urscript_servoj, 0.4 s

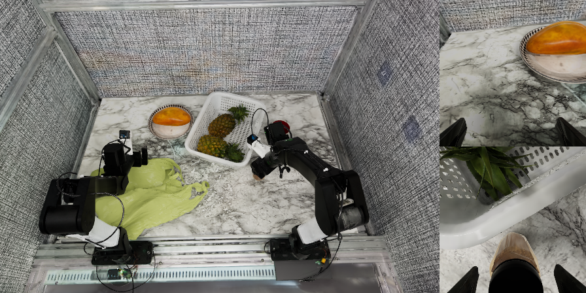R joints 15 85 53 -39 -10 -24, 296 -200 88, 27 23 -93, 64 -77 0, 79. L joints 1 87 25 34 1 5, 386 310 96, 88 0 -47, -3 -100 -6, 93. Camera -183 -37 961, 55 0 -84, -2 -100 -1
servoj([0.2544, 1.4796, 0.9192, -0.6773, -0.1717, -0.4158]) # right
rq_move(38) # right
servoj([0.0259, 1.5149, 0.4323, 0.6000, 0.0142, 0.0825]) # left
rq_move(0) # left

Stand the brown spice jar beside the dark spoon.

servoj([0.2633, 1.5207, 0.8752, -0.6031, -0.1626, -0.4077]) # right
rq_move(36) # right
